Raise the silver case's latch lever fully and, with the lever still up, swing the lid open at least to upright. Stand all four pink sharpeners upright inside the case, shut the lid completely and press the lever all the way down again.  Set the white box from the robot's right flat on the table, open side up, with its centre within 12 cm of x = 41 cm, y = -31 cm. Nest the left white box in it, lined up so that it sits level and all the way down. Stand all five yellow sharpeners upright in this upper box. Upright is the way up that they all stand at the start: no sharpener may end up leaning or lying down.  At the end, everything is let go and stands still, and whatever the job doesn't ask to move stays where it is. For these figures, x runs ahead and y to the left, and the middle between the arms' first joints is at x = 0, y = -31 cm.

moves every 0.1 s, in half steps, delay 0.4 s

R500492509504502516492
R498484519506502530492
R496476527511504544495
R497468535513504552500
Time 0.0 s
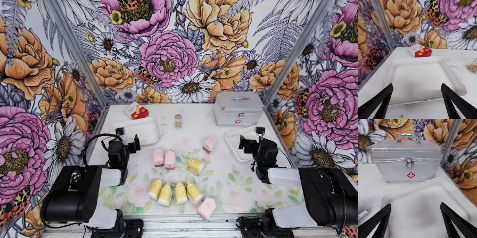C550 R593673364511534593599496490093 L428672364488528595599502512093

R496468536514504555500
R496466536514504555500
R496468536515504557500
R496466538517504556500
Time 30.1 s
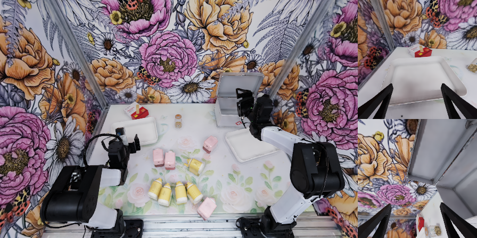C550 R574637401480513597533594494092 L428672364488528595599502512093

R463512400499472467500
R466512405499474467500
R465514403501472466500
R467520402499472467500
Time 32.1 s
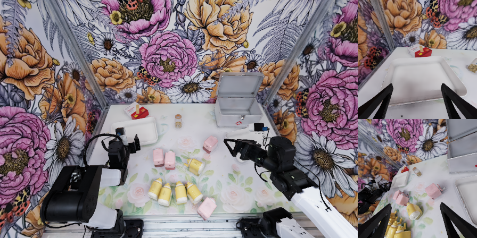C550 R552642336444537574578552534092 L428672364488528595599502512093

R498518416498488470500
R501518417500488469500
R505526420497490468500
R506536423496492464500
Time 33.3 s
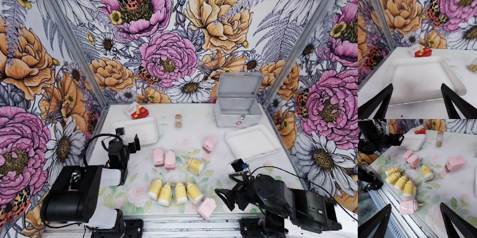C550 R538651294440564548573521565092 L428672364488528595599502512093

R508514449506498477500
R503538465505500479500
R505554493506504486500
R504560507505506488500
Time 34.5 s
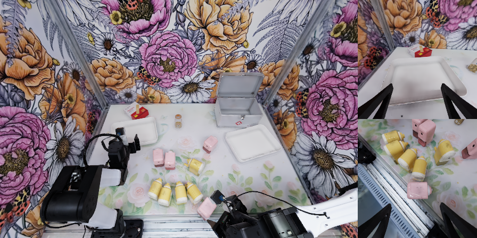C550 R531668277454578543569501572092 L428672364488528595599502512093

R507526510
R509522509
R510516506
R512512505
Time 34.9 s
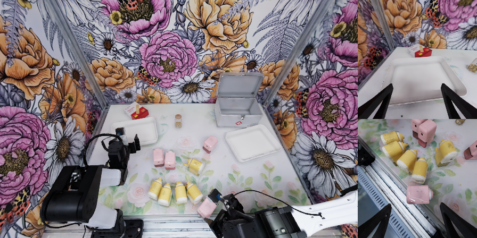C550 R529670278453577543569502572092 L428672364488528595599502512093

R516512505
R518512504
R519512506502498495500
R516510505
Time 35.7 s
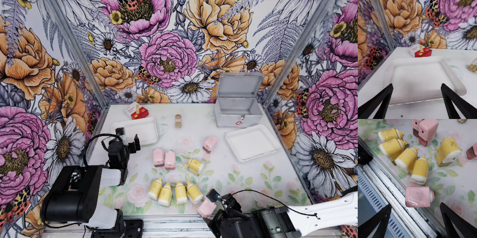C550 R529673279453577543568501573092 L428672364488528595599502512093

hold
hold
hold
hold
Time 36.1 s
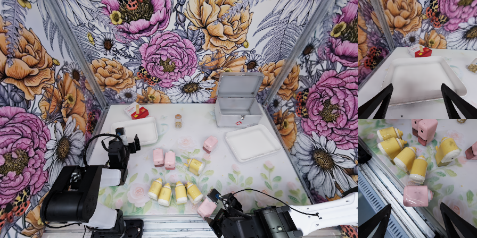C550 R530673280453577543568501573092 L428672364488528595599502512093

hold
R495520507500502500500
R489536514
R484544517500504500500
R480526510
R473514504500500509500
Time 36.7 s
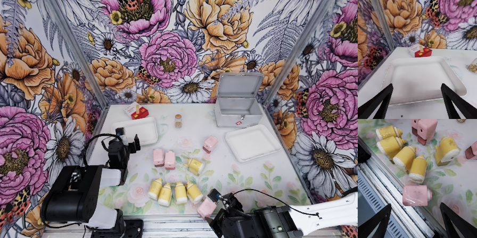C550 R530673280454578543568500573092 L428672364488528595599502512093

R473510504501500511500
R477514507499500507500
R479516508
R479512508501500506500
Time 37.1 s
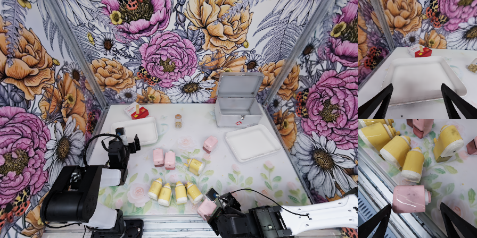C550 R531680282458579544570498572092 L428672364488528595599502512093

R480512505501500506500
R480512505
R483510506
R484504504
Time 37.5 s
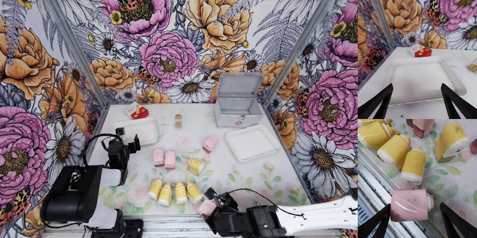C550 R530683283457579544570499571092 L428672364488528595599502512093

R485500501
R487496500
R489498501
R491498500
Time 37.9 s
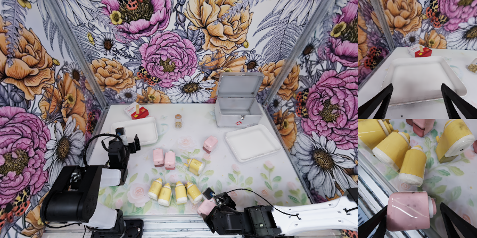C550 R529686284457578545570499571092 L428672364488528595599502512093

R491498500
R492498502499500503468
R494498501501500502468
R496498502500500500482
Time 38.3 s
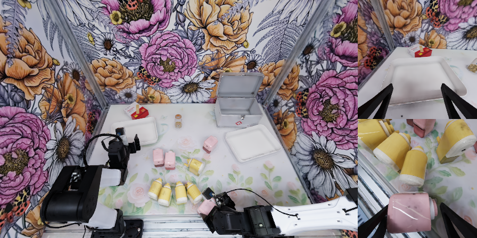C550 R528686284456578544570499571092 L428672364488528595599502512093

R497498499500500500484
R498498501500500500484
R498498501500502500484
hold
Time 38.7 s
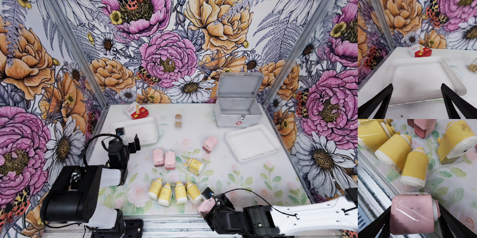C550 R527686284455578544570500571077 L428672364488528595599502512093

hold
hold
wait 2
R498448501501502506490
R495398503502502513490
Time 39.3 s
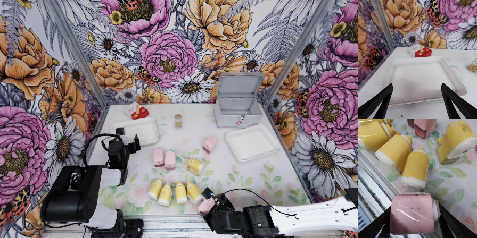C550 R527686284455577544570500571077 L428672364488528595599502512093

R501356511503504514490
R510336520503506514490
R538354541502510504490
R562378556502512495490
R574398572499514485490
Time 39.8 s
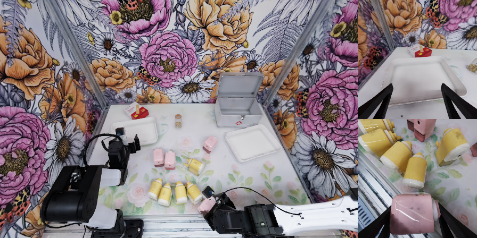C550 R526678284454577544570502571077 L428672364488528595599502512093

R576408576496512479490
R565434572497506481490
R555460562496500484490
R542482544496494487490
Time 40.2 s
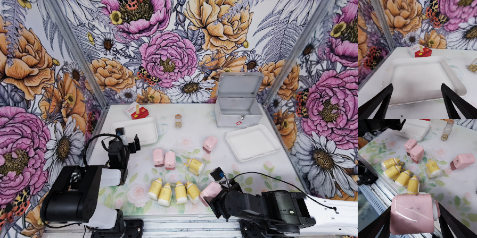C550 R529653292452573549577507564077 L428672364488528595599502512093

R530482547499494494490
R521474559504494503490
R520470571508496507490
R504468554512492510490
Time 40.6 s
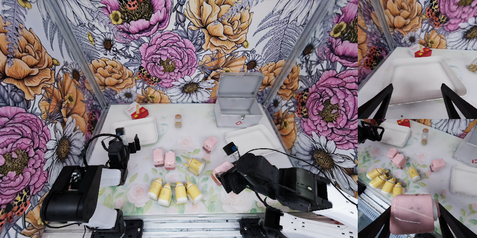C550 R541642307465577553585502553077 L428672364488528595599502512093

R501466555514490511490
R507464564514492511490
R520466580513498509490
R509466563515496508490
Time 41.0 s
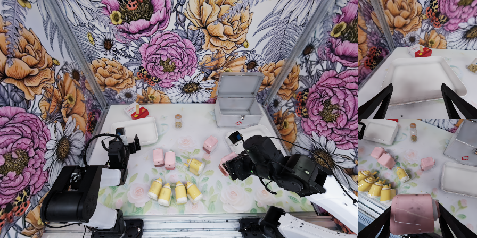C550 R549643317472581552588500547077 L428672364488528595599502512093

R504466561515494508490
R509464567515494508490
R521462583515498508490
R513466567515498508490
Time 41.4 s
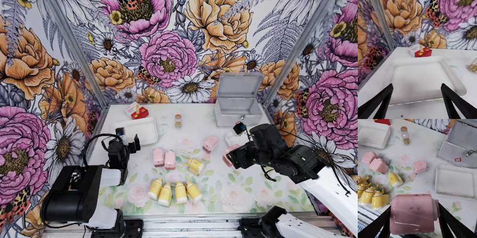C550 R555642326475581554590500543077 L428672364488528595599502512093

R510466564517496507490
R512464570516496505490
R522462585516500505490
R517464570516500505490
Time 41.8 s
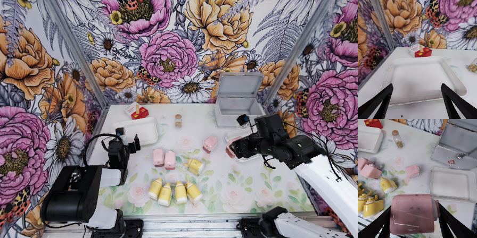C550 R560642335477581554592500539077 L428672364488528595599502512093

R516466568516498505490
R518464572516498505490
R528462587516502505490
R519466569516500505490
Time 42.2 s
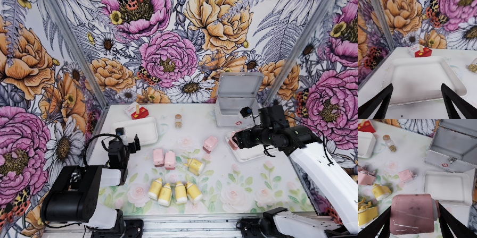C550 R565642345480581555594499535077 L428672364488528595599502512093

R518468567515500504490
R520466571515500504490
R530464588515504504490
R521468568515502504490
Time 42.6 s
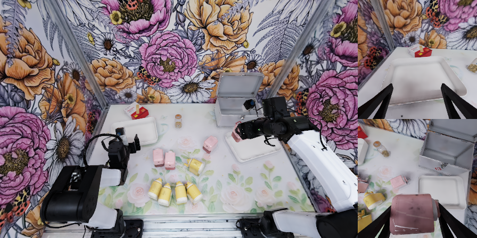C550 R571641355482581557595499531077 L428672364488528595599502512093

R523474564511502504490
R527476567508502503490
R534476572506504504490
R539482574505506502490
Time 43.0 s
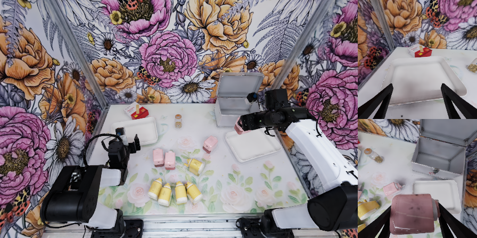C550 R577641365485580558597499526077 L428672364488528595599502512093

R536484572504506503490
R536480576506506504490
R538480580508508503490
R539482579508508503490
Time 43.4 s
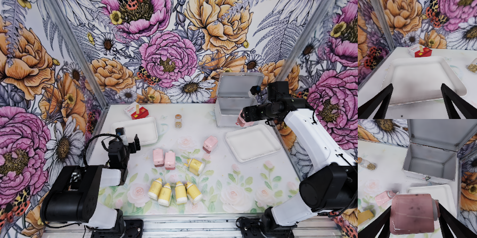C550 R583640375488580559598499521077 L428672364488528595599502512093

R538484577505508502490
R539494579505510502490
R538506577505512502490
R536514572503512501490
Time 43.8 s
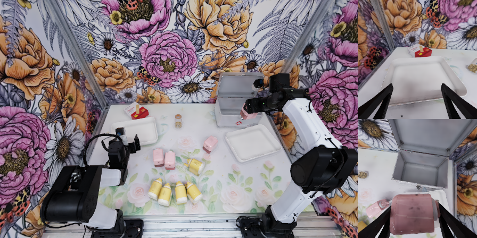C550 R590640387492580559599499515077 L428672364488528595599502512093

R526510552503510501490
R522510545503508501490
R519508538504506503490
R521504541505506502490
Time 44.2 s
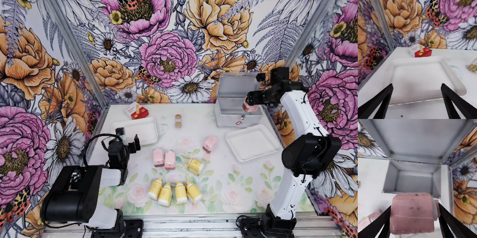C550 R596641400495579561599499510077 L428672364488528595599502512093

R515502530505506502490
R512504523
R509500522
R509496527505504502490
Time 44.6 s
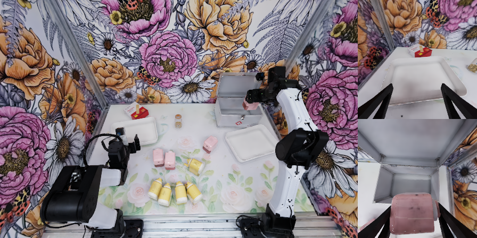C550 R599645407497580560600499506077 L428672364488528595599502512093

R511498526505504502490
R510502520
R511502517
R510500520504504500490
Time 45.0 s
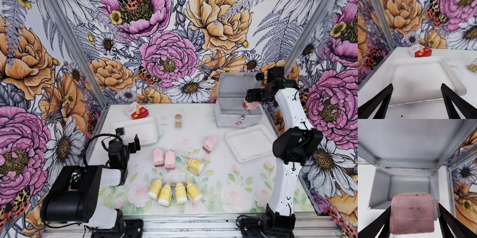C550 R601647411498580560600500504077 L428672364488528595599502512093

R509498518
R506496513
R504492509
R503490510
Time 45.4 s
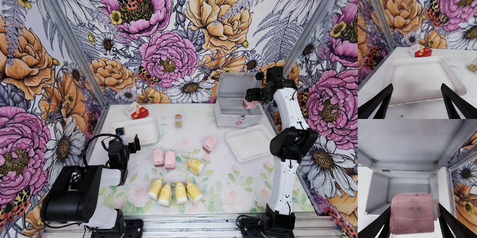C550 R602649413498580559600500503077 L428672364488528595599502512093

R503490510
R503490510
R503492510
R502492508
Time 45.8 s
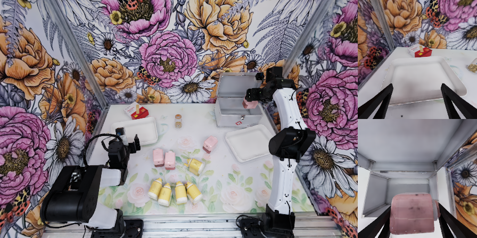C550 R603650414499581559600500502077 L428672364488528595599502512093

R503494505
R502496504
R500496504
R500498504
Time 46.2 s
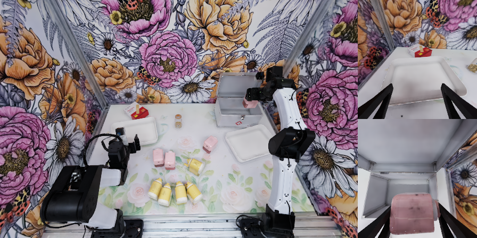C550 R603649415499580560600500501077 L428672364488528595599502512093

hold
hold
hold
R499532498491500500490
